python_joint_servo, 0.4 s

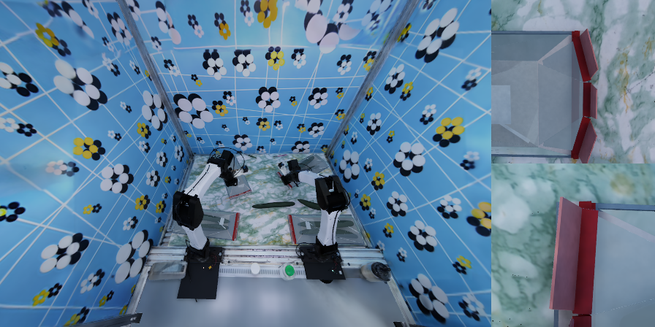R joints 12 116 74 -17 -6 -19, 468 -196 26, 47 19 -86, 50 -86 8, 4. L joints -19 101 91 -65 14 47, 351 141 169, 15 -30 -94, -93 -37 -3, 31. Camera -135 45 915, 65 3 -76, 1 -100 -4
right.servo_j([0.204, 2.030, 1.285, -0.302, -0.098, -0.335])
right.gripper.move(0.004)
left.servo_j([-0.327, 1.756, 1.596, -1.132, 0.238, 0.819])
left.gripper.move(0.031)

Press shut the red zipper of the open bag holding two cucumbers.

right.servo_j([0.193, 2.047, 1.243, -0.311, -0.068, -0.328])
left.servo_j([-0.329, 1.747, 1.611, -1.209, 0.235, 0.831])
left.gripper.move(0.030)
